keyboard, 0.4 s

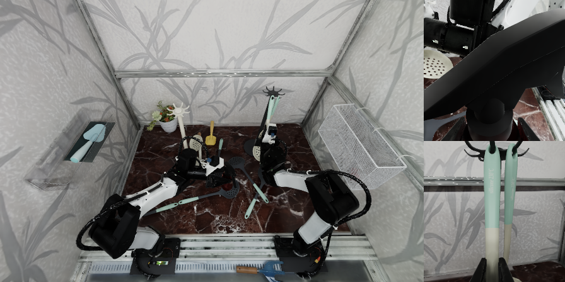R 256 595 574, 15 -23 96, 99 0 -15, 13. L 61 649 351, 98 17 -1, -1 -1 -100, 49. Camera 869, -1 77 64, 100 1 0

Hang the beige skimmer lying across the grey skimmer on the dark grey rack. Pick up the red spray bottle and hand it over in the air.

R> d2 f4 w7 i3 x13 L> x41
